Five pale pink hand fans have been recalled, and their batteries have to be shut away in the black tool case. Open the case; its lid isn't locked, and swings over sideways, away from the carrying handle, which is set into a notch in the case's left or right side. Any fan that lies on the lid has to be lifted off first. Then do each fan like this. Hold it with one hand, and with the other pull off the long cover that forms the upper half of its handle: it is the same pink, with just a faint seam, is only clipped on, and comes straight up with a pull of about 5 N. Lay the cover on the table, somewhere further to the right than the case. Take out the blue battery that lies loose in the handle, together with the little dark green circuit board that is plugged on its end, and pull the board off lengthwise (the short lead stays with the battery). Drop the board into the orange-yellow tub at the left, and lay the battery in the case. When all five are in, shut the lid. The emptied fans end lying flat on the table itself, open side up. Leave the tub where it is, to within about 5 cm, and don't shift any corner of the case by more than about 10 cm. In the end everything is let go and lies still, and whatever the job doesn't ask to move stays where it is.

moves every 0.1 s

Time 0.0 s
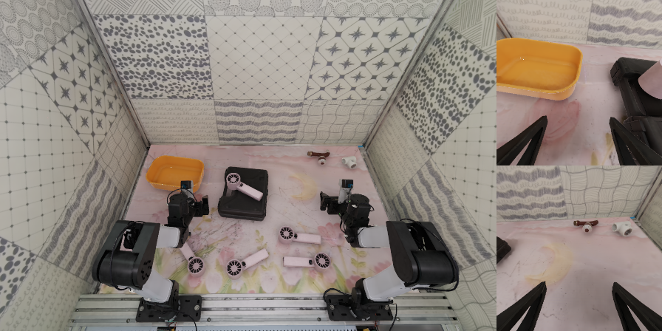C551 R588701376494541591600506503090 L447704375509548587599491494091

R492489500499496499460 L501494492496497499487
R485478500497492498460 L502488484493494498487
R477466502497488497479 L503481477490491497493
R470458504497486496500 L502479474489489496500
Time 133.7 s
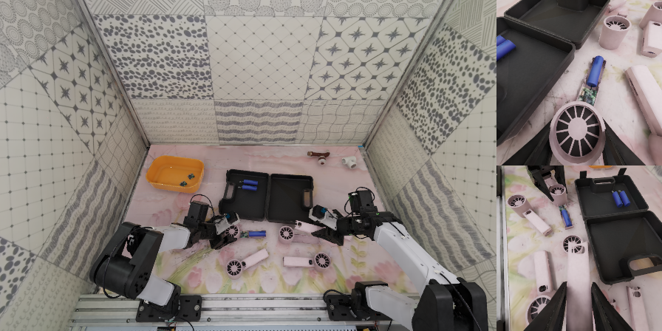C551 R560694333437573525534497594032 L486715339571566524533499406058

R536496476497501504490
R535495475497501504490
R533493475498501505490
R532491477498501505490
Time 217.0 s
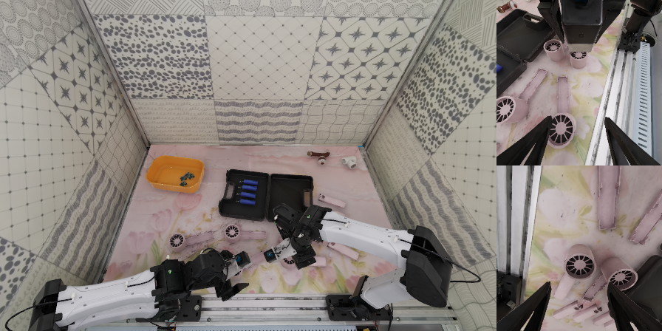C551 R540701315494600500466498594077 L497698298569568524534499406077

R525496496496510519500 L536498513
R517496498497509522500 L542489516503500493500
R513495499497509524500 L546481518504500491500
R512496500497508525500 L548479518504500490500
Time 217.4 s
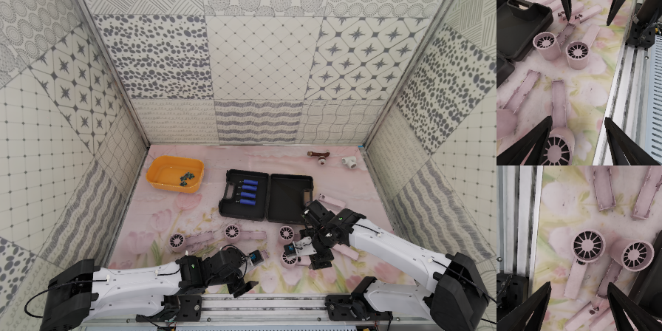C551 R551702313475597498481497598077 L505703301566572523534499406077

R512496499497507525500 L548480518504500490500
R511498499498506525500 L547483518504500492500
R510500498498506525500 L545486518503500493500
R508502498499505524473 L543486517503500493500
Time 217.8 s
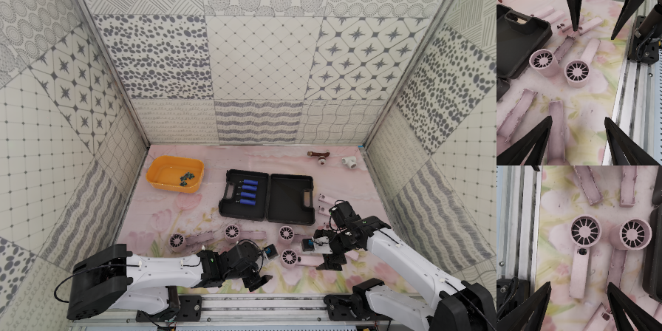C551 R559703313455589499496499600071 L517703305568570524534499406077

R505502499500503522473 L538487515503500493500
R502500500501501520485 L532489512503501494500
R497497501503499515500 L524489509502501495500
R497498501502499513500 L521490508502501496500
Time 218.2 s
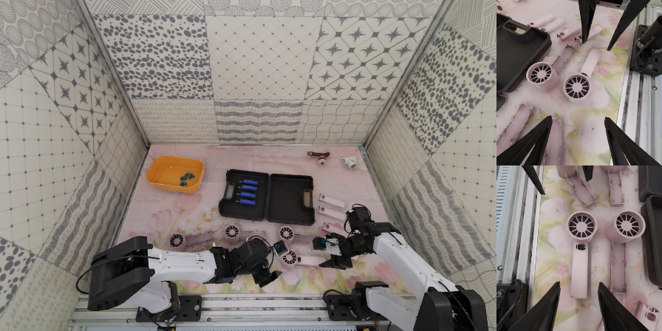C551 R562705313442581501502499600051 L524703308569568525534499406077

R498499500501499511500 L519490508502501496500
R500500501500501510500 L519492507502501497500
R500500500500501510500 L518493507502501497500
R500500499501501509500 L518493506501501497500
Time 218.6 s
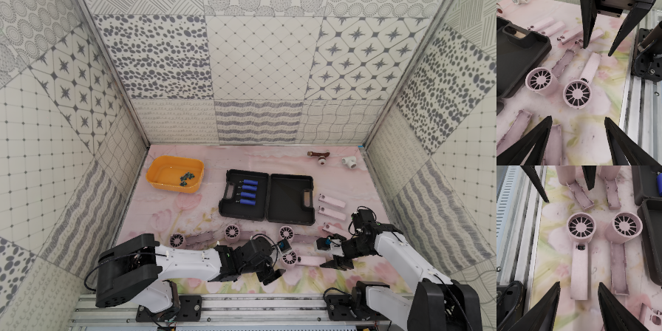C551 R563706313436577503504500600051 L527703309569568525534499406077

R500500499500501509500 L518493506502501497500
R500500499500501509500 L518493506502501497500
R498499499500501507500 L515493505501501497500
R497498499500500505500 L512493504
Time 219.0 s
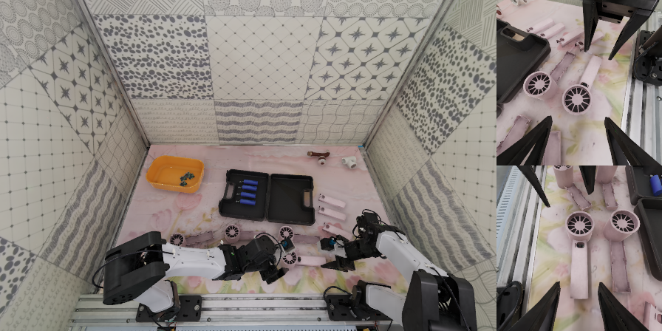C551 R564707313432574504505500600051 L530703310570567525534499406077

R496496499500500504500 L510492503
R497496500500500504500 L509493503
R497496500499500503500 L509493503
R497497500499500503500 L508494503
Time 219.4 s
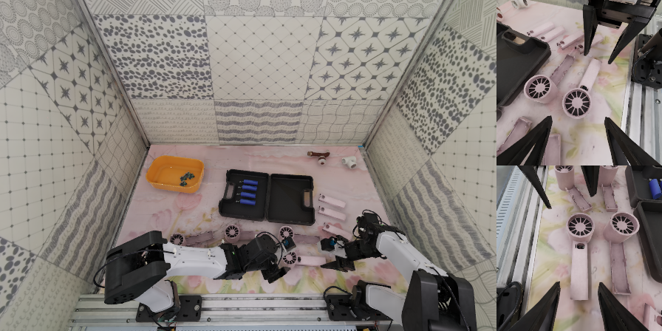C551 R564707313431573504505499600051 L531702311571566525534499406077

R497497499 L505496501
R498497499 L502499500
R499498499
hold
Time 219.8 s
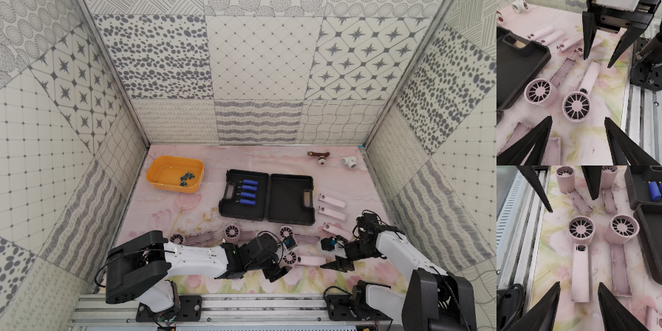C551 R563707312430571503505500600051 L532701311572565525534499406077

hold
hold
hold
hold
R497506504501501500500 L507508504
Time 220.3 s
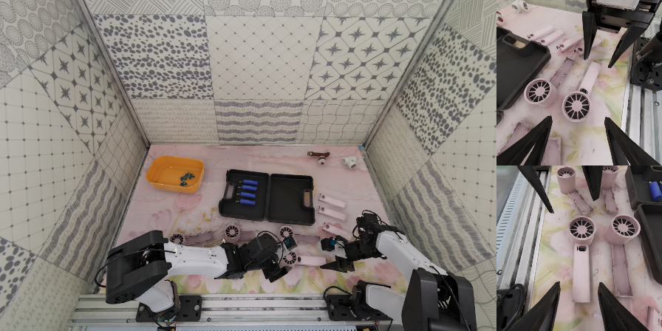C551 R563707312430571503505500600051 L532701311572565525533499406077

R493513505 L514516507
R494513505 L513515507
R494516503 L511514506501501499500
R495516504 L510509506
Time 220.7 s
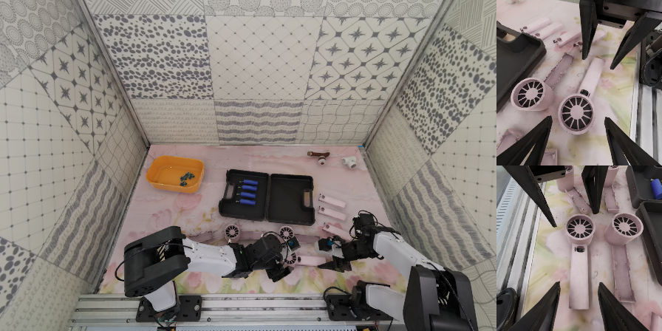C551 R562710313430571503505500600051 L535708312570567524533500406077

R494517503 L511510506
R495515503500502500500 L509510505
R496512504 L507507503
R497510503 L506504503
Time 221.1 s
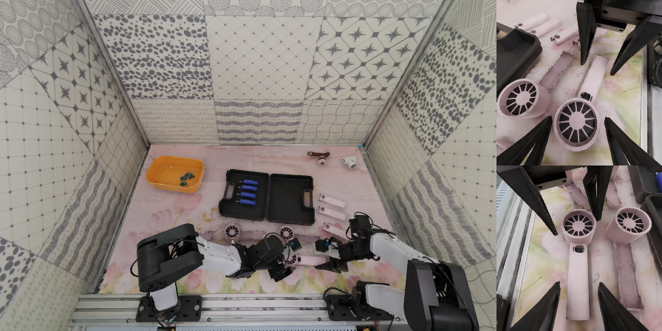C551 R560713314430571504506500600051 L538712313571567524533500405077

R497509501 L505505503
R497509500 L504507502
R496509500 L503508502
R497508500 L503507502
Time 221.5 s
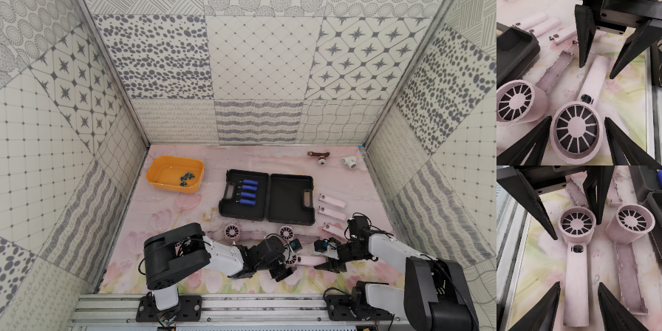C551 R560715314430571504506500600051 L539714314571566524532500405077

R497506500 L502504501
R498505499
R498504498
R498504498
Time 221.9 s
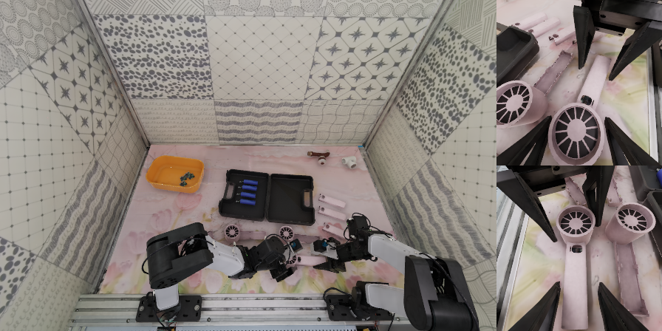C551 R560716314430571505506500600051 L539715314572565525532500405077

R498504498
R499503499
R499502499500501500465 L499501500500500501463
R500501500500500500465 L499501500500500501463
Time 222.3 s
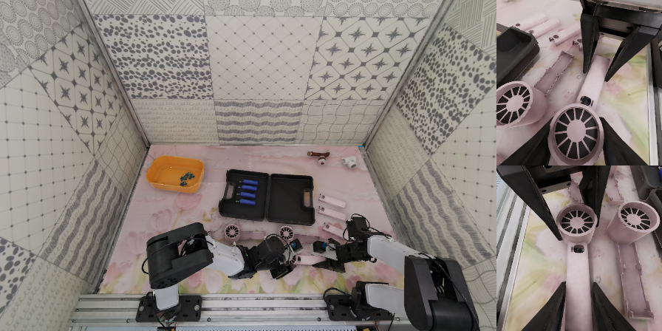C551 R559717314430571505507500600033 L539715314572565525533500405059

R500500500500500500482 L499501500500500501480
R500500500500500500485 L499501499500500501483
R500500500500500500485 L499501500499500501483
R500500500500500500485 L499501500499500501483
hold
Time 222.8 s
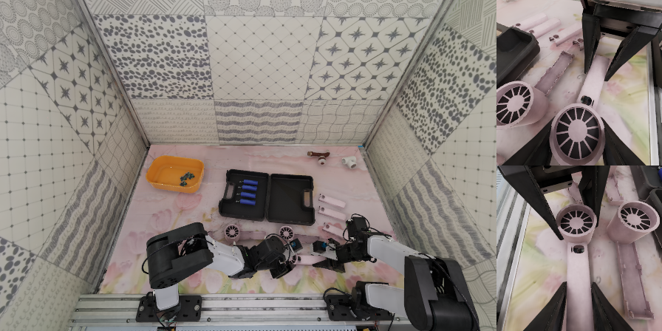C551 R559717314430571505507500600032 L539715314572565525532500405058

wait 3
R501498500 L492508497499500505490
R501496500 L485516496498500510490
R501493500 L479522494497500514490
R502489500 L474528493497500517490
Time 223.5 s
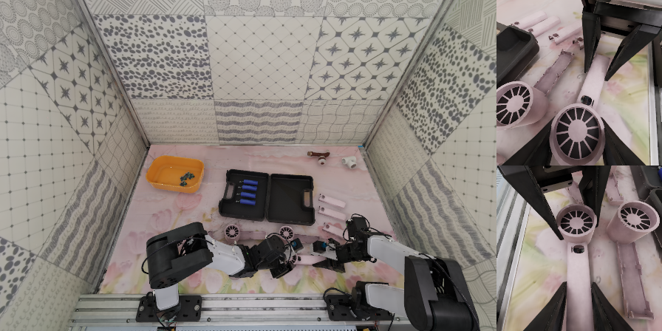C551 R559716314430571505507500600032 L539715314571567524532500405058

R502485499 L474527492497500516490
R502482500 L474527492497500515490
R502480500 L474527492497499514490
R502481500 L474526493497499514490
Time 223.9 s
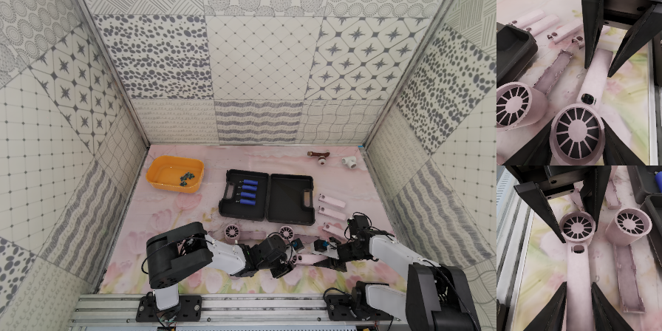C551 R560713314430571504507501600032 L540715314570567523532500405058

R503482500 L475526493497499513490
R504481500 L474526493497499513490
R509475501 L475525493497499513490
R513468502 L475525493498499513490
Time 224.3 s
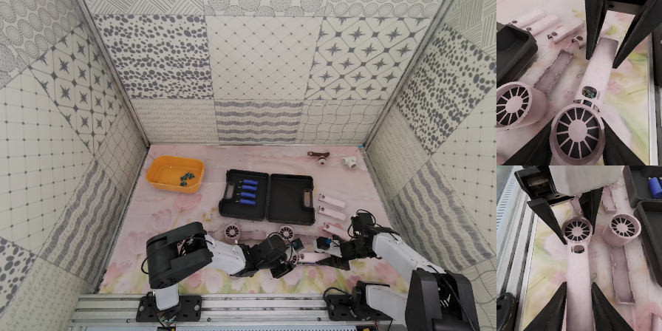C551 R561708314430571505508501600032 L539715314570568523532500405058

R521468506501506500490 L475525493497499513490
R527472508500511500490 L476525494497499513490
R531482510499516500490 L485517497498499508490
R532488514499517500490 L493509498499499503490
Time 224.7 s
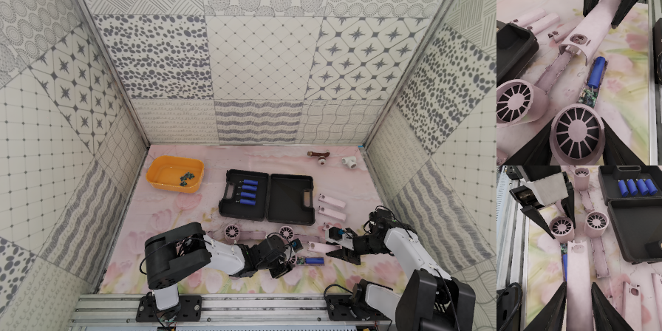C551 R570701319432571517524500597032 L539715314570568524532500405058

R532494517500517500490 L499503499500499499490
R533497520500518500490 L504497501500499495490
R535498523501519500490 L504497502500499496490
R537498526502520499490 L503499501500499497490
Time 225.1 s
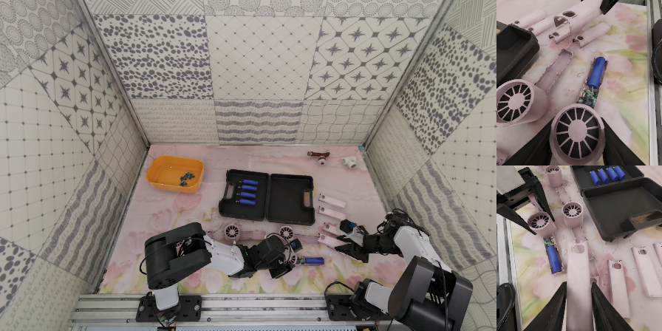C551 R580702324436571529543502590032 L539715314570567524532501405058

R539498526502520499490 L503499500
R541498525502521499490 L503499500
R544498522502522499490 L503499501
R545499519502522498490 L503499501
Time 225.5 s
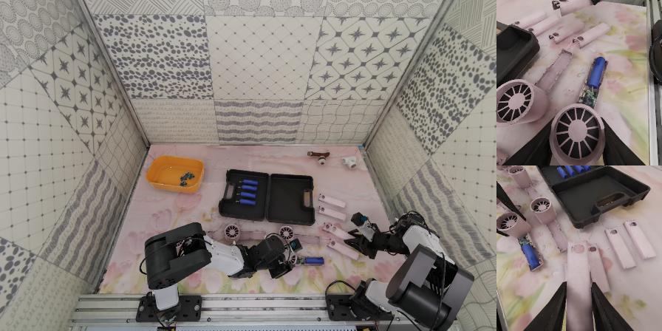C551 R592703330444571542562502578032 L539715314571566524532501405058

R547499514502522498490 L503499501
R547499511502522498490 L503499501
R548499508502522498490 L503499501
R548500507502522498490 L503499501
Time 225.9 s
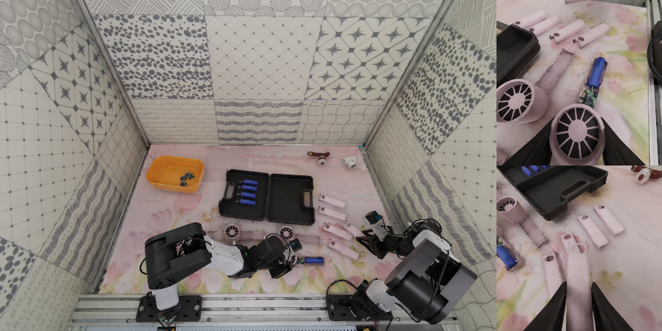C551 R605704332456572554579502561032 L539715314571566524532500405058

R547505506502522498490 L503499501
R545509505502522498490 L503499501
R533507504502516498490 L503499501
R523513503501514499490 L503499501
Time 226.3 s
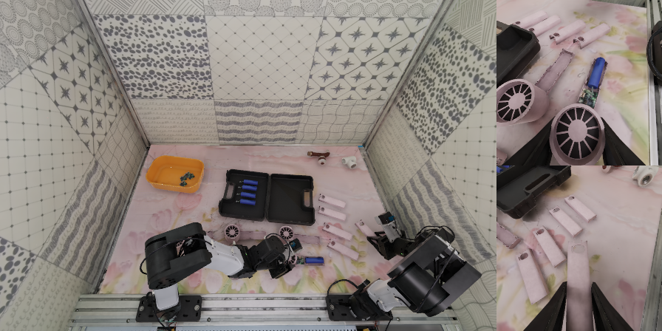C551 R616707333468571563590501544032 L539715314571566525533500405058

R517516502501513499490 L503499501
R516519501500513499490 L503499501
R517516502501512498490 L503499501
R517512503501509497490 L503499501
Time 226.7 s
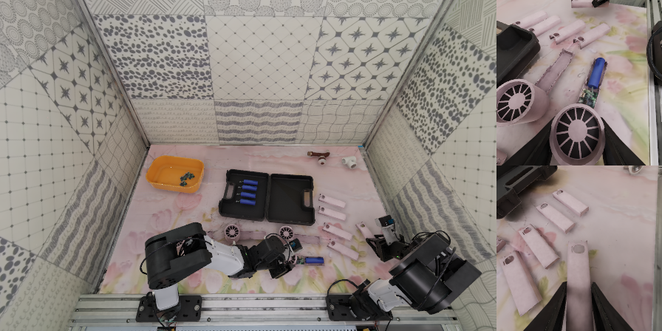C551 R618713333474571566594503535032 L539715314571566525533500405058

R515510502501506496490 L503499500
R512510501500504497490 L503499500
R510510500500503497490 L502499500
R509510499499502497490 L502499501
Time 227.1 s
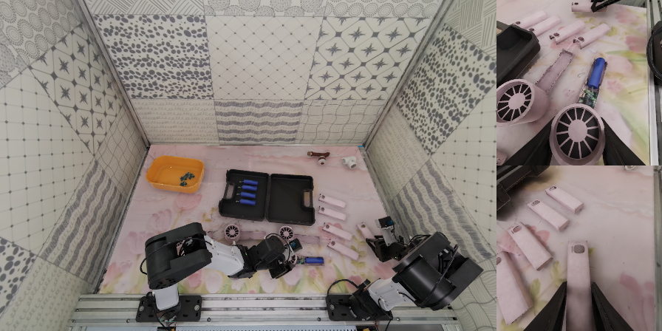C551 R619716333476570567595502532032 L539715314571566525533500405058

R508510499499502497490 L502499501
R508508499499502497490 L502499501
R508506499499502497490 L503499500
R508503499499502497490 L503499500
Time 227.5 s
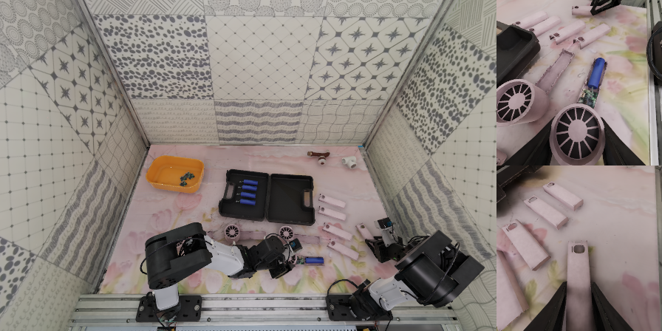C551 R620717333476570567595501532032 L539715314571566525533500405058

R507503498499501498490 L502498501
R506503498 L502499501
R506502498499501498514 L502499501
R506501498499501498513 L503498500
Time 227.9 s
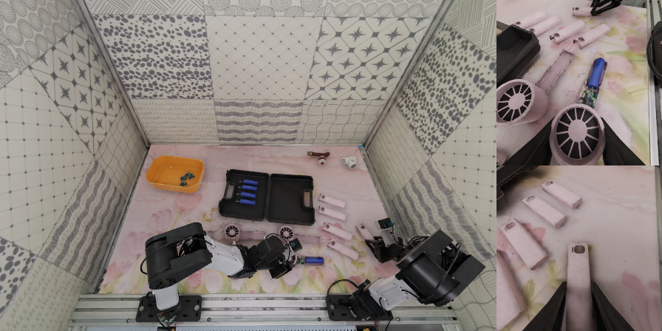C551 R620718333477570567595502531038 L539715314571566525533500405058

R505500499499501497510 L502498500
R504500500 L502499500
R503499500 L502499501
R502499501 L502498501
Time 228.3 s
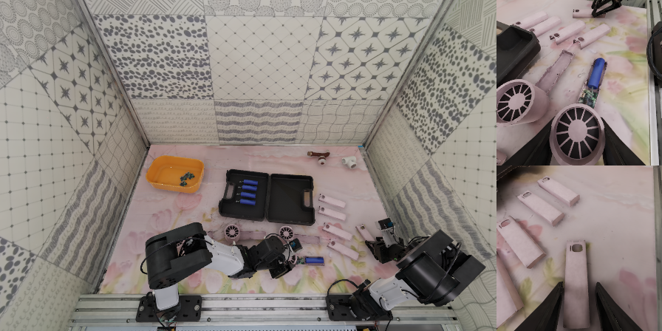C551 R621718333478571567595501530043 L539715314571566525533500405058

L502499500
R501498501 L502498500
R500498501 L502499500
R500498501 L502499500
L502499500
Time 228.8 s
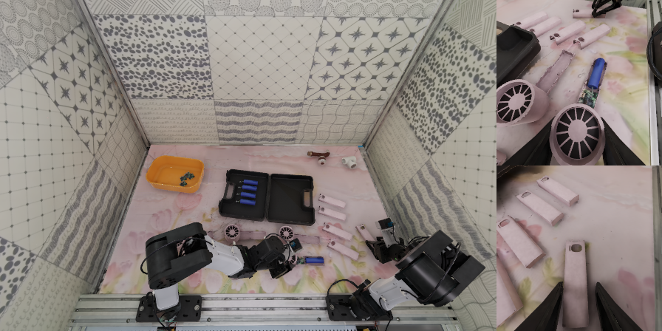C551 R621718333479572567595500530043 L539715315571566525533500406058

L502499501
L502499500
L502499500
R500492500 L502498500
R500484500 L501499500
R500473500
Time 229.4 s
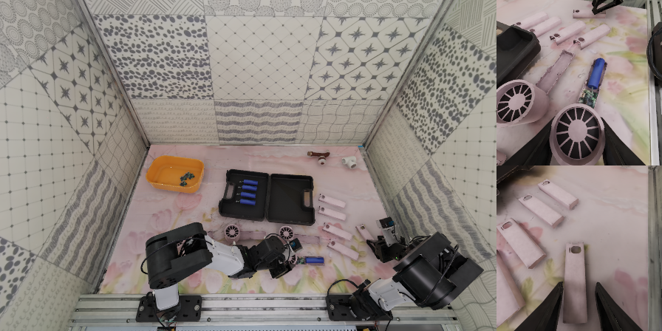C551 R622715333480571567595498530043 L539715315571566525533500406058

R499467500 L501499500
R484474494499492503500
R469483489497484505500
R457492484497478506500 L501499500
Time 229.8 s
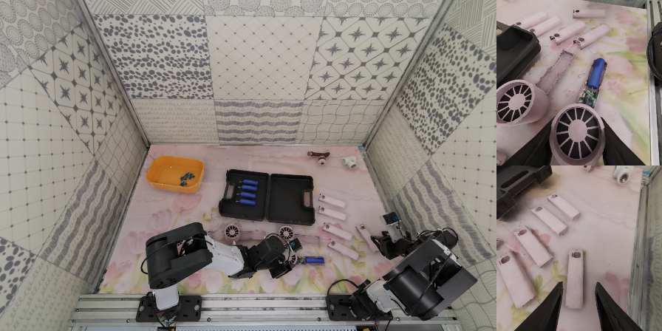C551 R620707332477572566593496537043 L539715315571566525533500406058

R451492484498474505500
R449491485500472504500
R449490486501472504500
R451492486501472504500
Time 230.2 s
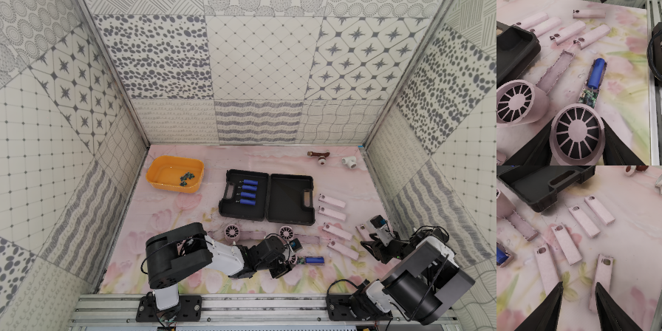C551 R607706328460573556580498560043 L539715315571566525533500406058

R451494485501472504500
R452495485500473504500
R452496484500473504500
R452497482499474504500
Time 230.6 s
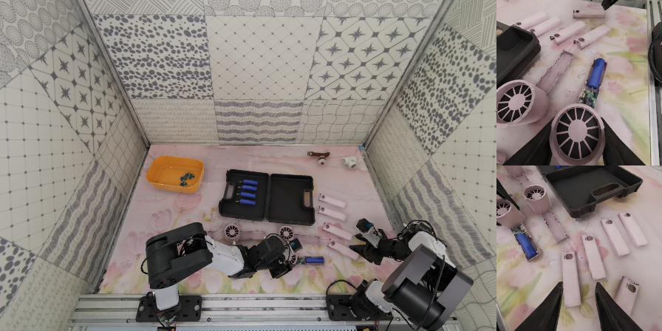C551 R594704326446573543560496580043 L539715315571566525533500406058

R453499480498474504500
R453500478497475504500
R453501477496475504500
R455501477495476504500
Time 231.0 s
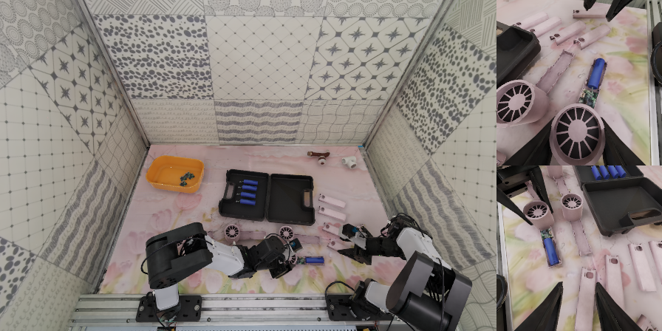C551 R581704322436572527535495594043 L539715315571566525533500406058

R456502477495476503500
R460503477495478503500
R462505478495480503500
R468510482495488502500
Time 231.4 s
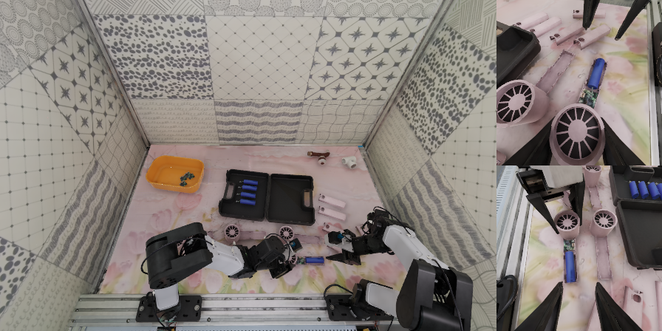C551 R568704317431572509508496600043 L539715315571566525533500406058

R472514486495495502500
R480518491496501502500
R485519496496503502500
R490514499497504502500
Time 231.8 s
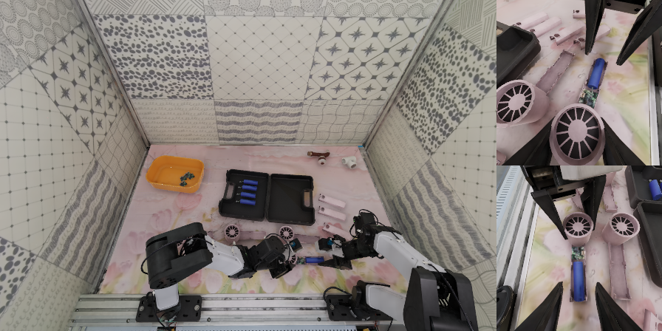C551 R562709314431572505504497600043 L539715315571566525533500406058

R492513500497503502500
R494513499497503502500
R494513497496502503500
R495512496496501503500
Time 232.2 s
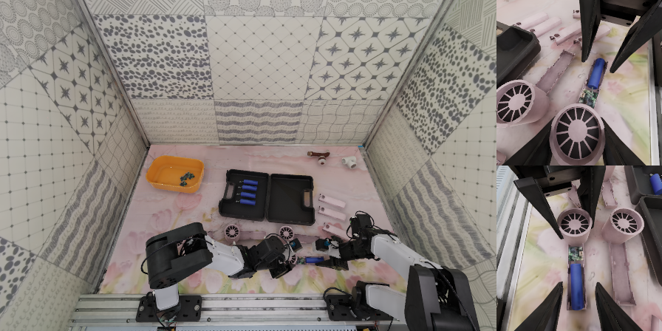C551 R561713315431572507507497600043 L539715315571566525533500406058

R495511496497500502500
R494510496497500502500
R494510495497500502500
R495510495496500503500
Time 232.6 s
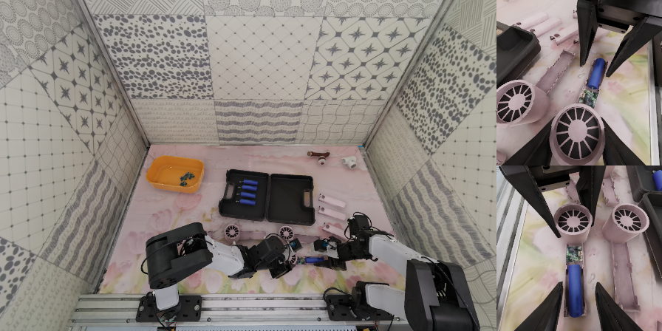C551 R560715316431572507506496600043 L539715315571566525533500406058

R496508494496500502500
R496505494496500502500
R496503493496500502500
R496503492496500502500
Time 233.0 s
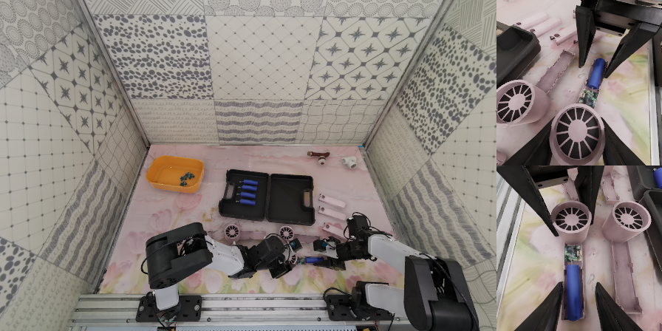C551 R560716316431572507507496600043 L539715315571566525533500406058

R496503492496500502500
R496503492496500502500
R497502493496500502500
R497500496497500502500
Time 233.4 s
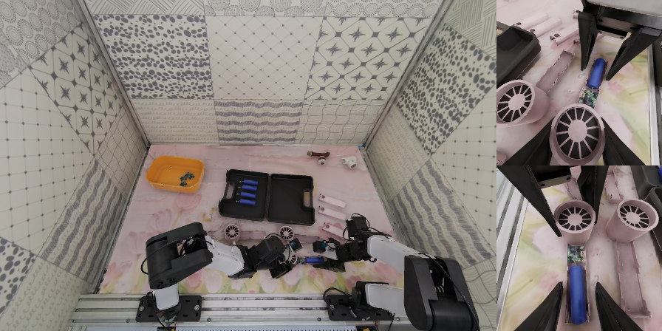C551 R560717315431572506507499600043 L539715315571566525533500406058

R498500497
R499499498
hold
hold
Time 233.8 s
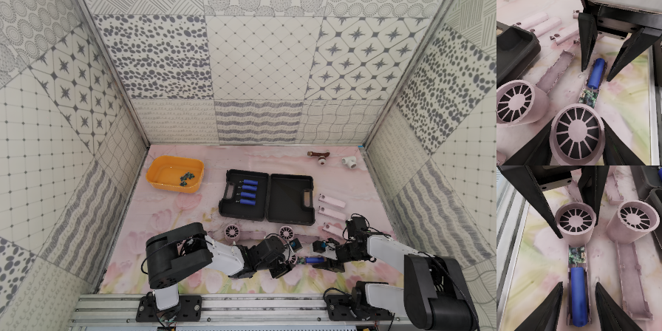C551 R559717315430571505507499600043 L539715315571566525533500406058

hold
R500501499
R500502500
R500502501
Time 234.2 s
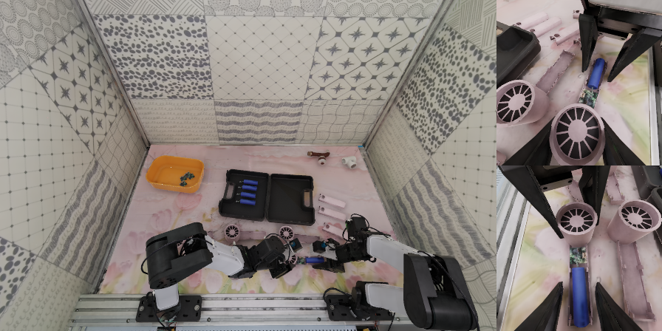C551 R559717314430571504507501600043 L539715315571566525533500406058

hold
hold
hold
R500501502
hold
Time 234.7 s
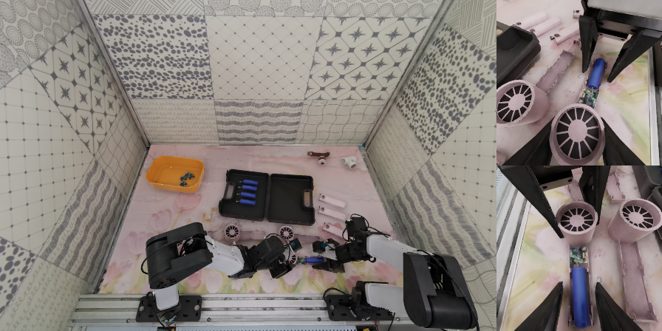C551 R559717314430571504507501600043 L539715315571566525533500406058

hold
hold
hold
hold
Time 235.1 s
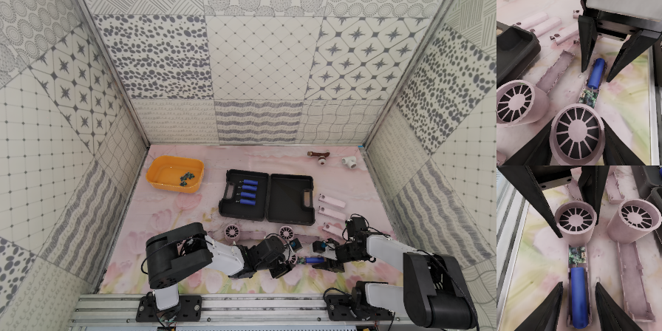C551 R559718315430571505507500600043 L539715315571566525533500406058

hold
hold
R501500499500500500464
R501500499500500500464
R500500499500500500481
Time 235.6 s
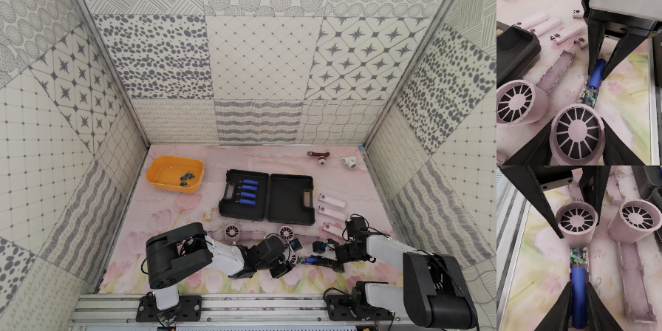C551 R559717314430571504506500600019 L539715315571566525533500406058

R501500501500501500490
R501500501500501500490
R501500501500500500490
R501496500
R500492500
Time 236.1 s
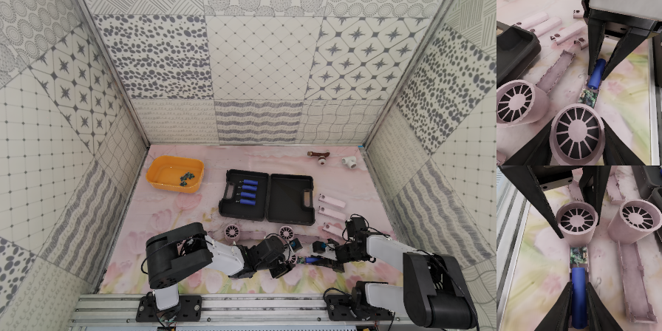C551 R559717314430571504506500600019 L539715315571566525533500406058

R500483500
R500474501
R502466501
R503463500
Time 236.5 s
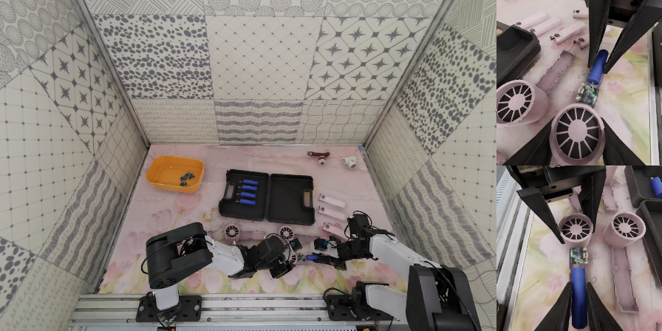C551 R559711315430571506506498600019 L539715315571566525533500406058

R505462497
R506461495
R499471498 L501499500500500500521
R490481501498499501490 L501498500500500500521
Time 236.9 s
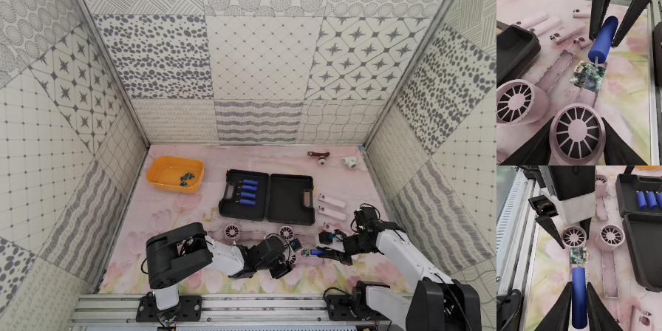C551 R560701316430571506507499600019 L539715314571566525533500406069

R483489506 L497486499500500500517
R480490511499501502490 L496470499
R481489518501503502490 L494454498501500496500
R481488522503504503490 L495440499502500494500
